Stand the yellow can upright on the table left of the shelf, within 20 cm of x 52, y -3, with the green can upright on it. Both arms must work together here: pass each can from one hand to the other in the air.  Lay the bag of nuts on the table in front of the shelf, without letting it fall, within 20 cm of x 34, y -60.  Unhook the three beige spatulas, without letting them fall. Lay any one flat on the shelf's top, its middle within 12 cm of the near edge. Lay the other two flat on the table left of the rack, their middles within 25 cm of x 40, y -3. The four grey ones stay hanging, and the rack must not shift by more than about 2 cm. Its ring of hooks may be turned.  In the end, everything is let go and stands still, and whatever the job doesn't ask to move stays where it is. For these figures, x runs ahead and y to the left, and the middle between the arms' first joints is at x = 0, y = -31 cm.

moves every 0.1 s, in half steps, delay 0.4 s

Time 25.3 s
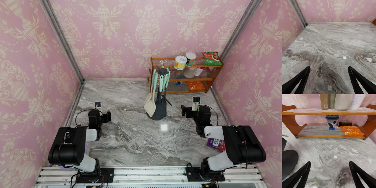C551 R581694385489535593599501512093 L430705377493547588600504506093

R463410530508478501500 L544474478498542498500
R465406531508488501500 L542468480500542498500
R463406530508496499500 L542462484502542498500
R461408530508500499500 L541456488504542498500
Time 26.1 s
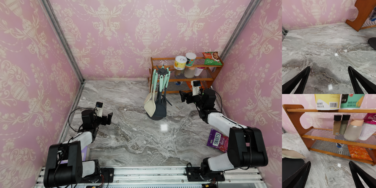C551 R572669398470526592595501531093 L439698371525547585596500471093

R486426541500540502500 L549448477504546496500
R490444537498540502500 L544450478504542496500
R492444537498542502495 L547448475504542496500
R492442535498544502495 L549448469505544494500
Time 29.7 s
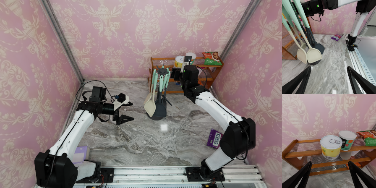C551 R560637412507520598600500493089 L488654344593535509510498401089

L502492496
L500496498
hold
hold
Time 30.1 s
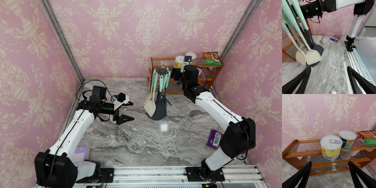C551 R560637412507520598600500493089 L488652343594533507508498400089

hold
R505504527500504498500
R511506553500508498500
R509516565500512498500
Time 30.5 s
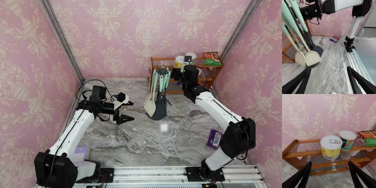C551 R560637412507520598600500493089 L489651343595531506507498400089

R514526562498516498500
R515524550500516500500
R516514544502516500500
R519508534502514500500
R517506530502512502500
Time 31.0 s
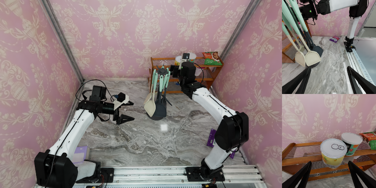C551 R559638420509520597600500491089 L489651343595531506507498400089

R514508522502510502500
R512508517502508502500
R513508511
R511506509
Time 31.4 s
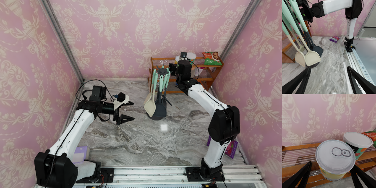C551 R560641427515521597599498485089 L489651343595531506507498400089

R512502505502504502493
R510500505502504502493
R508500505502504502486
R506500505502502502486
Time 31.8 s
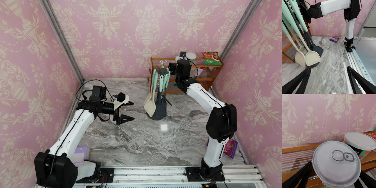C551 R560643430517521596599498483089 L489651343595531506507498400089

R504502502502502502486
R502502502502502502486
R502502502502502502493
R502502502502500502493
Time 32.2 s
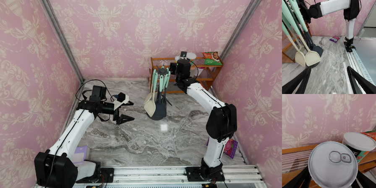C551 R561643430518521596598498482075 L489651343595531506507498400089

R499472488500492500493
R497442476500482500490
R496434445500468500490
R493426417502456500490
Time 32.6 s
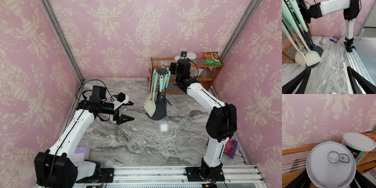C551 R561642430518520596598499482073 L489651343595531506507498400089

R491426415506460501490
R485418410510456499490
R479414409514452499490
R482422418514458499490
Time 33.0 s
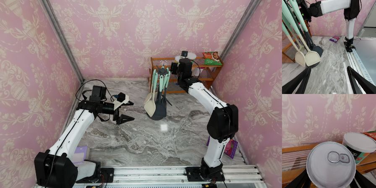C551 R562642428511524596599499489073 L489651343595531506507498400089

R483414412516454500490
R480408405518450502490
R481418414518456500490
R480418405518452500490
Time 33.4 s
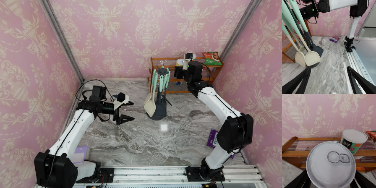C551 R562640417493528596600501507073 L489651343595531506507498400089

R474420401518448500490
R477432411516454500490
R476430403516452500490
R471430394516446500490
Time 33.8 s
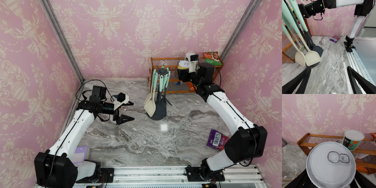C551 R562635407476527593597503524073 L489651343595531506507498400089

R474440405516452498490
R471440396516450498490
R465444388516444498490
R470452402514452497490
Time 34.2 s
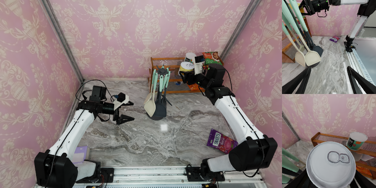C551 R561630397458526587591505542073 L489651343595532506507498400089

R467452396516448500490
R459452387516444500490
R464454400516452500490
R457454391518448500490
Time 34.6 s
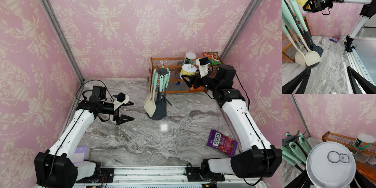C551 R560626387442525577581506559073 L489651343595532506507498400089

R452454384520442500490
R458454399520452500490
R450458396520450502490
R443466390520446502490
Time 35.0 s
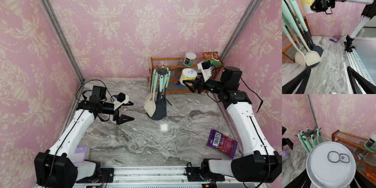C551 R558626377428526565568508573073 L489651343595532506507498400089

R448468398518452504490
R438480401518452504490
R432490402517452506490
R424500402516450506490
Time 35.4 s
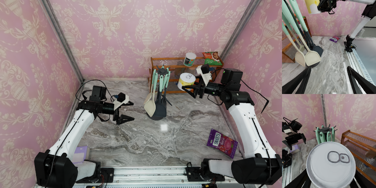C551 R553626368417525551554507584073 L489651343595532506507498400089

R423518414512454505490
R425526428512460505490
R426528438513464507490
R445508450517472508490
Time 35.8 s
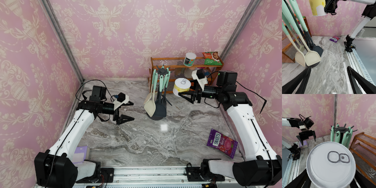C551 R545628359410524535537505593073 L489651343595532506507498400089

R446502460519476508490
R443506468519480508490
R433524469515478508490
R446518474511484507490
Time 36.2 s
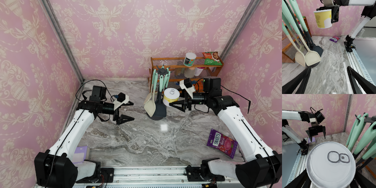C551 R533638352405526518520509598073 L489651343595532506507498400089

R448518482513484507490
R443520484513484507490
R436526481513482507490
R448520482511484507490
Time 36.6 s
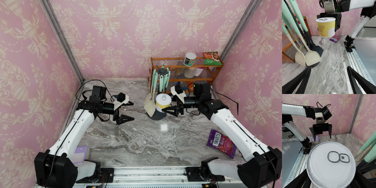C551 R523644348404525509511506599073 L489651343595532506507498400089

R455512485513486507490
R461502486513488509490
R464500482513488509490
R468502481511488509490
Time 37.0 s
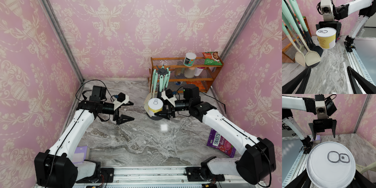C551 R514652347403525502504507600073 L489651343595532506507498400089

R474498483511488507490
R478492484511490507490
R482490484511490507490
R484488482511490509490
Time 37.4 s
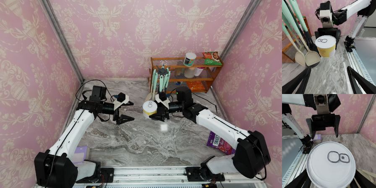C551 R508656346403525499500506600073 L489651343595532506507498400089

R484490482509490509490
R484492482509490507490
R486490480509490507490
R490486481509492507490
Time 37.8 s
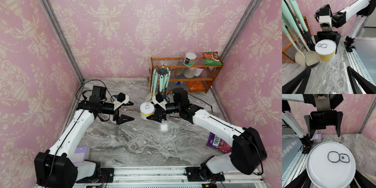C551 R505659346403525497498505600073 L489651343595532506507498400089

R494482483509492507490
R498482484509492507490
R498482482507492507490
R498482482507492507490
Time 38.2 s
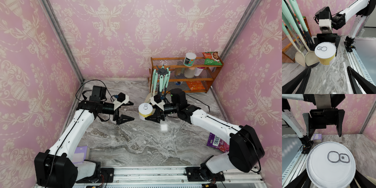C551 R503660346403524496497505600073 L489651343595532506507498400089

R498482482507492507490
R498482482507492507490
R500484484506494505490
R501482486506494505490
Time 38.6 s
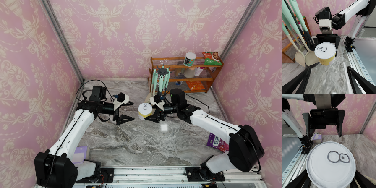C551 R503660346403524496497505600073 L489651343595532506507498400089

R503484490506496505490
R503486492506498503490
R502492496
hold
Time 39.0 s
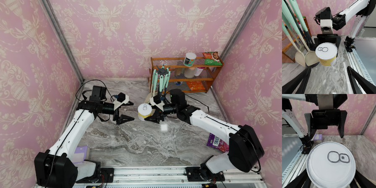C551 R502660345403523494495504600073 L489651343595532506507498400089

hold
hold
hold
hold
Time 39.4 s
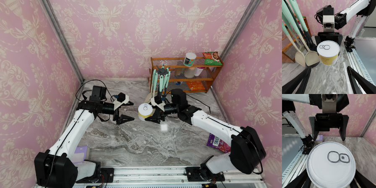C551 R503658344403521494494501600073 L489651343595532506507498400089

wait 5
L526496503
L546492505
L557490508
L541488512
L532490517500494500500
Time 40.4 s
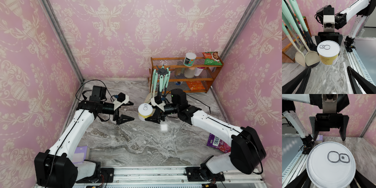C551 R503658344403522493493501600073 L489651343595532506507498400089

L530496517500494500500
L533498513
L525500513
L521504514
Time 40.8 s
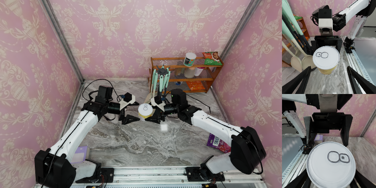C551 R503658344403522493494501600073 L496651342595532504505498400089

L521506514
L523506512
L523506510
L519506512
